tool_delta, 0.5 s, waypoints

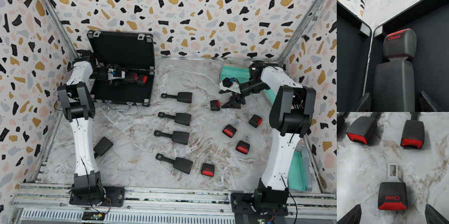R 253 758 514, -74 67 -1, -1 0 100, 75. L -219 786 669, 84 48 25, -7 55 -83, 59. Camera 823, 0 86 51, 100 0 0

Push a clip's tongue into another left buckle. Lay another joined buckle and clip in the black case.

R500500500500500500501 L561528420504493488504
